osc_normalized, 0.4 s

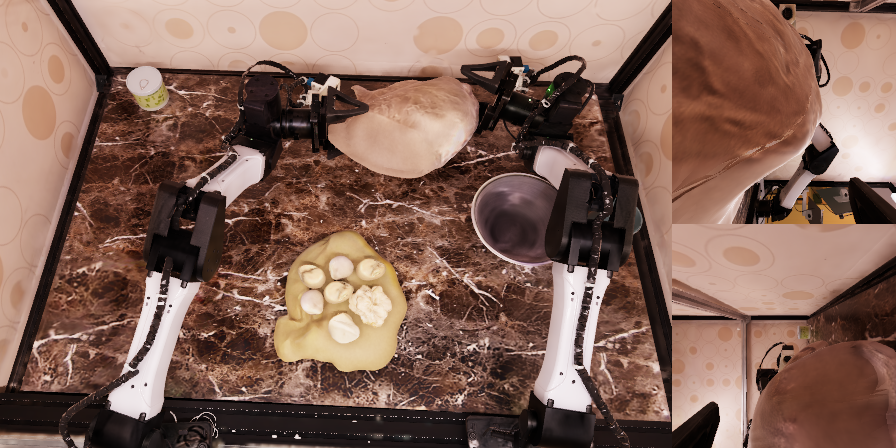R 621 -244 132, 44 90 1, 0 1 -100, 95. L 539 -45 127, -4 -100 0, 2 0 100, 95. Camera -2 8 866, 42 -1 -91, -1 -100 0

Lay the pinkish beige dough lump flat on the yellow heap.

[-0.203, 0.086, 0.061, -0.061, 0.019, 0.004, -1.00, -0.199, 0.081, 0.070, 0.037, 0.022, -0.007, -1.00]
